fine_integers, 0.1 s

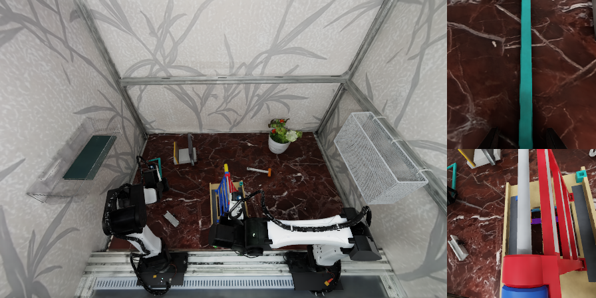R 132 41 187, 68 26 -68, 8 -96 -28, 8. L 368 399 16, 66 20 -72, 29 -96 0, 41. Camera -119 46 888, 64 1 -77, 0 -100 -1
13174,4070,18695,-26400,384,-10617,751,36828,39912,1578,-27871,-4221,-11221,4147

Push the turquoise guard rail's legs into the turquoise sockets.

13153,4078,18686,-26401,411,-10610,0,38249,40026,1565,-27902,-4176,-11519,3376
